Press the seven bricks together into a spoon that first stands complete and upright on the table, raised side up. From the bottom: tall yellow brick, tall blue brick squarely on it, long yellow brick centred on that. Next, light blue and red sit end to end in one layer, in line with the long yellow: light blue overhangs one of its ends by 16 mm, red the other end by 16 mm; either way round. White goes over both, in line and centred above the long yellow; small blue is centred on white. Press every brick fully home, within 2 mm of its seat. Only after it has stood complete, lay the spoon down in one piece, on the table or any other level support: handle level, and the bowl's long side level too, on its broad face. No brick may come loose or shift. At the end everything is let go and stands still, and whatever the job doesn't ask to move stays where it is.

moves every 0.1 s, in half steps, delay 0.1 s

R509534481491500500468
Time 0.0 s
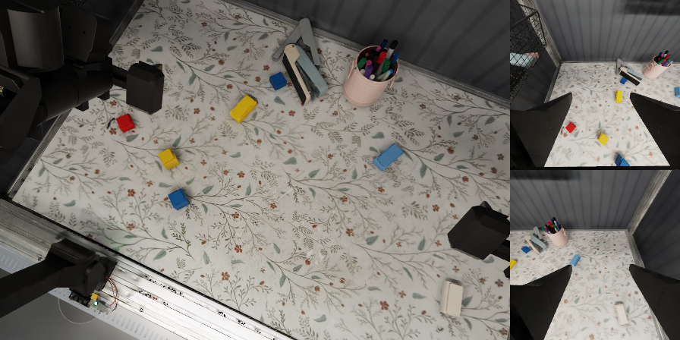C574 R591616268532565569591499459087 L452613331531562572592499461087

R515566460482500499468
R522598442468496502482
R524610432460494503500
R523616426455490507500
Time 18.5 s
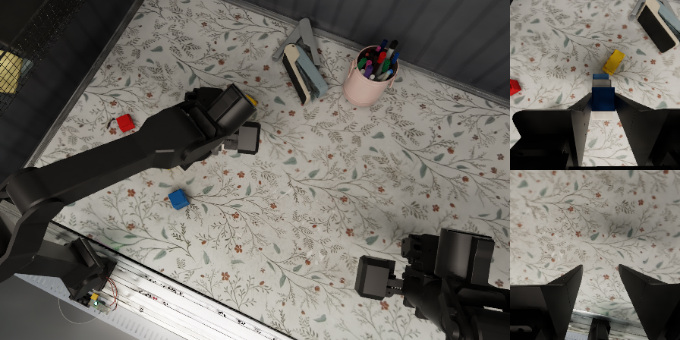C574 R565656248505597524598500483053 L480663322503587549600502490028

L370498533500462500490
L372498532500460500490
L371498535500458500490
L378504532500460500490
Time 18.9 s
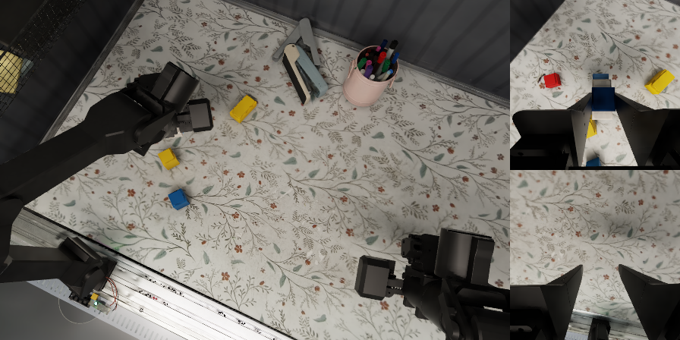C574 R565656248505597524598500483053 L454662328490587549599502516028

L388508529502462499490
L419514520502472499490
L446514516502482499490
L477508506500492500490
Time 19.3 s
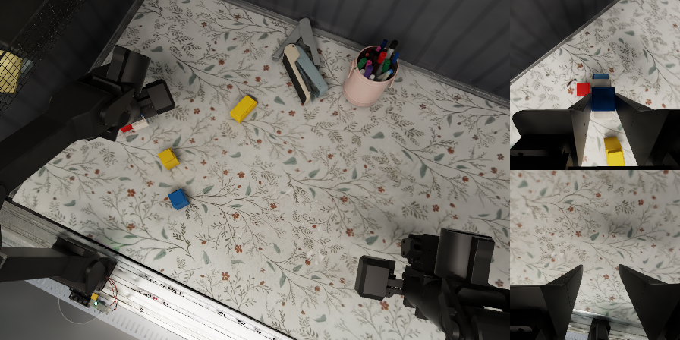C574 R565656248505597524598500483053 L432664333478587545591502541028

L493502503
hold
hold
L499496503
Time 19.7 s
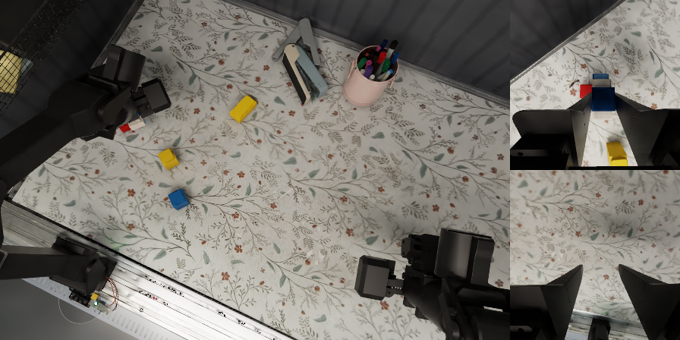C574 R565656248505597524598500483053 L429666334477587544590502544028

L499496503
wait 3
L472498520
L442500542
L436500543
L447500533501502502490
L469506519
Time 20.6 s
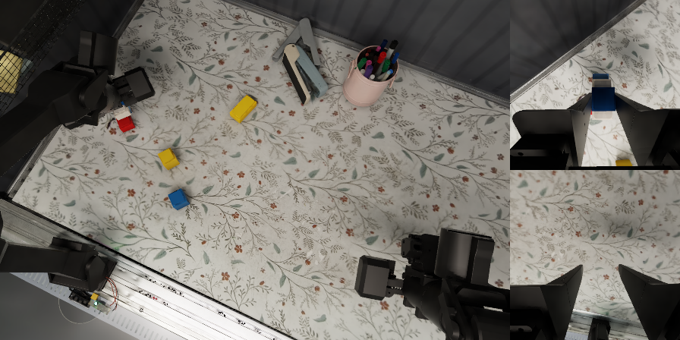C574 R565656248505597524598500483053 L420665340477587544590501544028

L484512509
L498524501
L499534498
L502530495
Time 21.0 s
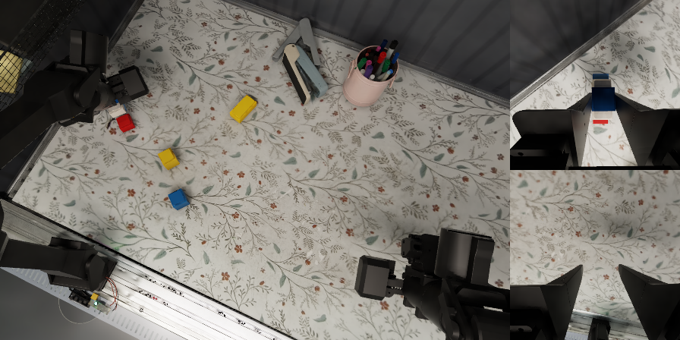C574 R565656248505597524598500483053 L416668342477587544590501544028

L504522489
L503512492
L498508496
L501508502
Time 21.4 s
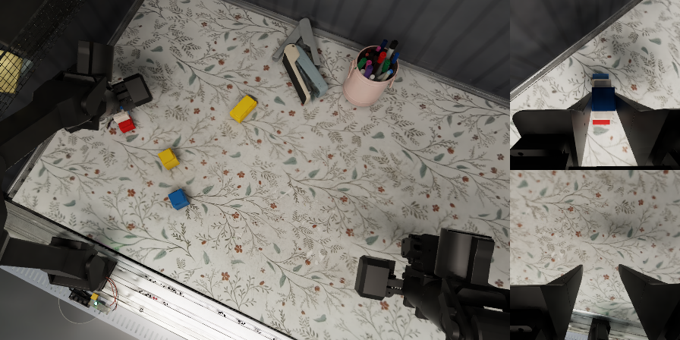C574 R565656248505597524598500483053 L417672341477587544590501544028

L505510502
L502510499
L497510497
L495510498
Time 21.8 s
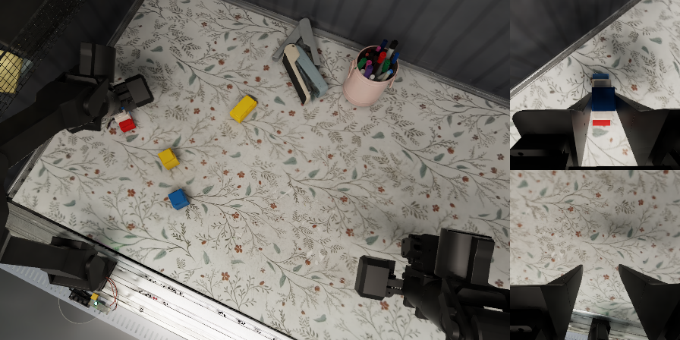C574 R565656248505597524598500483053 L417673341477587545590501544028

L497512499
L501506497
L500500496
L500500496
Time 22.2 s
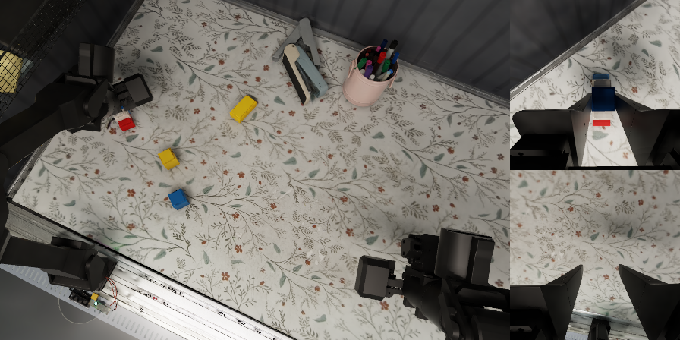C574 R565656248505597524598500483053 L417673342477586546590501544028

hold
hold
L498504496
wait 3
L522472499500506500490
L543442498502512499490
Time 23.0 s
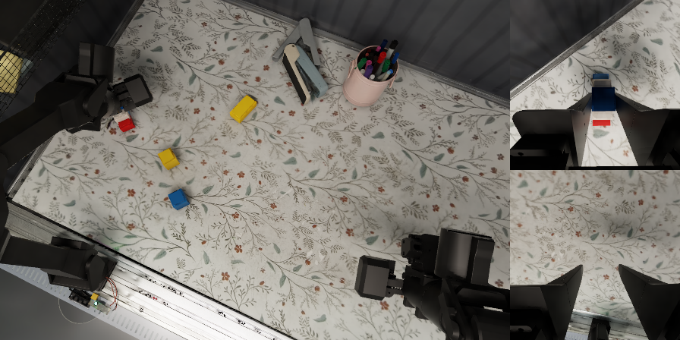C574 R565656248505597524598500483053 L417673341477586545590501544028

L589440497502534499490
L622456493500552500490
L640472489498564501490
L641476491500566500490
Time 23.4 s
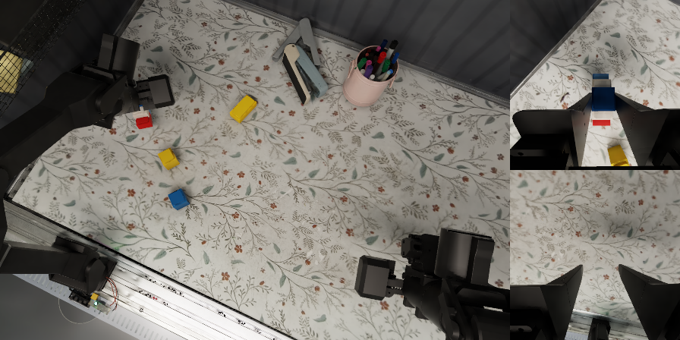C574 R565656248505597524598500483053 L433665340487587547597501524028

L641482491502566499490
L640486489503566501490
L643488490504564500490
L643488490504560500490
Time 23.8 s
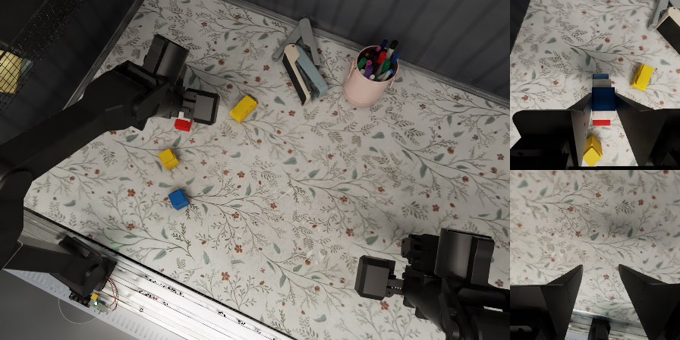C574 R565656248505597524598500483053 L464662338512587547596501473028

L634494489504554498490
L626500491504546498490
L592510493504532498490
L565512497504520498490
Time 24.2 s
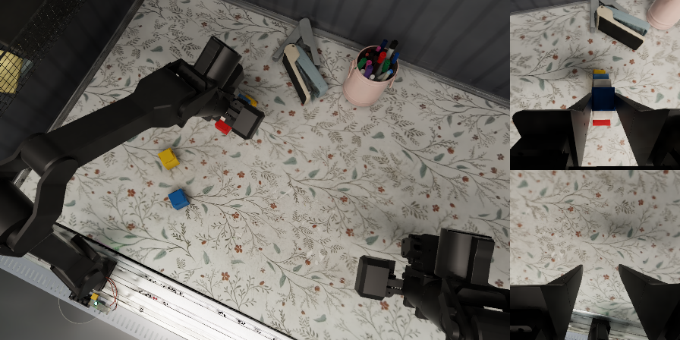C574 R565656248505597524598500483053 L490663336529587541581501441028

L527508501502510499490
L510498502
L501496502
L501496502
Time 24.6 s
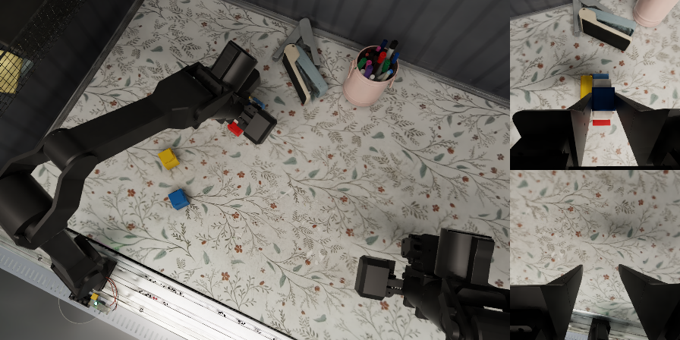C574 R565656248505597524598500483053 L495665335532586539577501436028

L503496501
L501494502
L501496502
hold
hold
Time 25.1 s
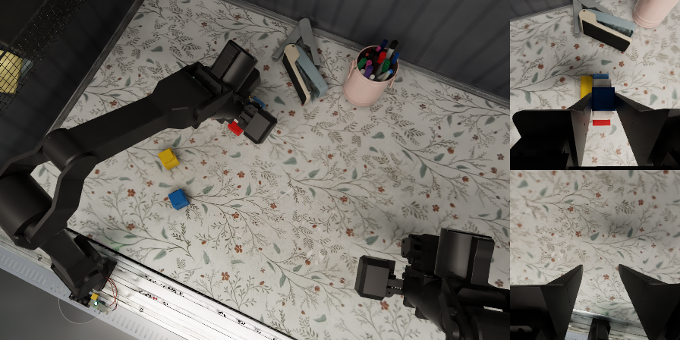C574 R565656248505597524598500483053 L495664336532586539577501436028

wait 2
L495502518
L491502537
L488506545
L487508543498498501490
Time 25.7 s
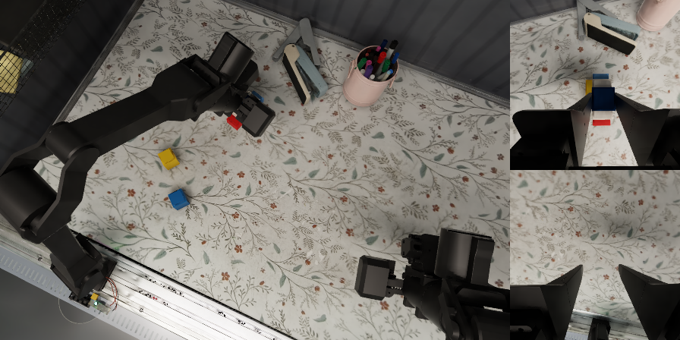C574 R565656248505597524598500483053 L494664339532586540577501436028

L496512524
L499514507
L501512502
L499510503
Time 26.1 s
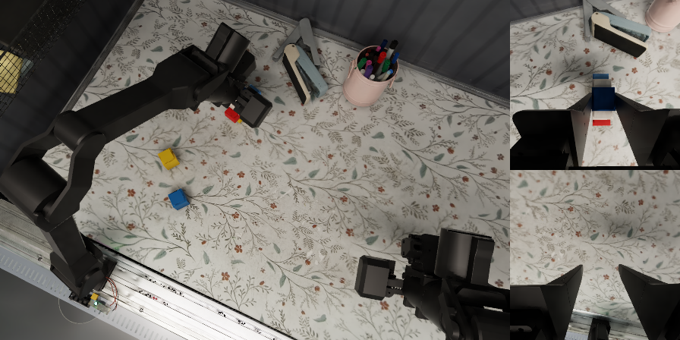C574 R565656248505597524598500483053 L493667345531586539577500437028

L501510497
L503508497
L499512498
L496516502
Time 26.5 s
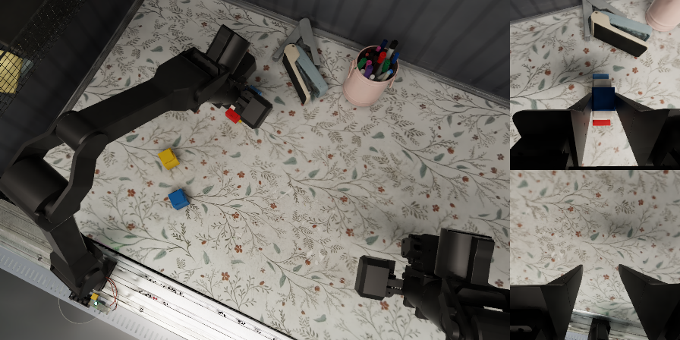C574 R565656248505597524598500483053 L493668345532586540577501437028

L496520502
L499520498
L498512495
L496496495
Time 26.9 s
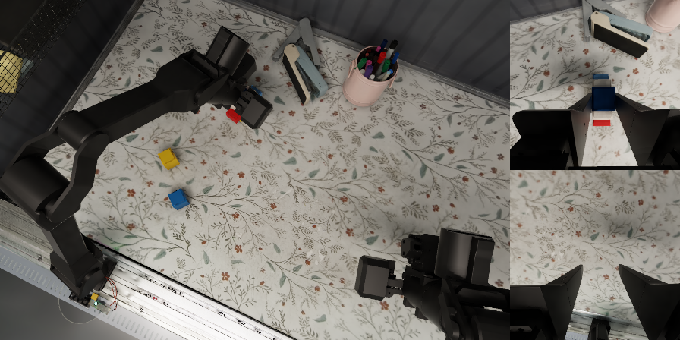C574 R565656248505597524598500483053 L493668345533585540577500436028

L496498495
hold
hold
hold
